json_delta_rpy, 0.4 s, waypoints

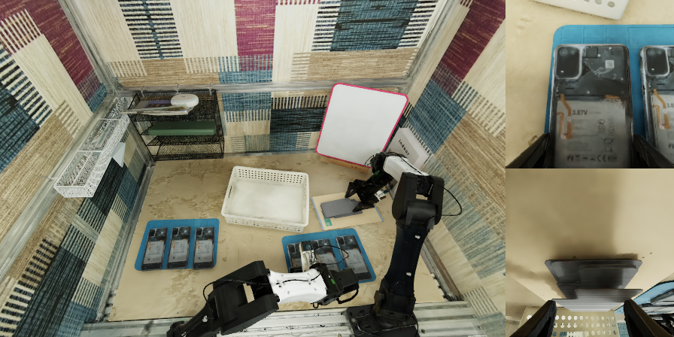R 393 -374 40, -3 44 -90, -100 -5 1, 68. L 167 -104 29, 60 0 -80, -2 -100 -2, 76. Camera -72 88 879, 65 -7 -76, -14 -99 -2

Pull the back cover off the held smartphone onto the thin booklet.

{"right": {"position": {"x": 0.5, "y": -0.2, "z": -3.4}, "rotation": {"roll": 1.7, "pitch": 0.0, "yaw": 0.2}, "grip": 0.93}, "left": {"position": {"x": -0.3, "y": 0.9, "z": -9.4}, "rotation": {"roll": -0.4, "pitch": 0.0, "yaw": -0.4}, "grip": 0.99}}
